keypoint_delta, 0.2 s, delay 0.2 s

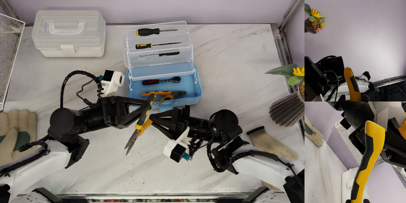R 8 634 227, -98 -4 19, 12 -90 42, 12. L -16 549 232, 96 -24 17, -21 -96 -18, 13. Camera 855, 0 91 41, 100 0 0

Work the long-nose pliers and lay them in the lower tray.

R503486508501503501495523487 L500499501509533508501509498
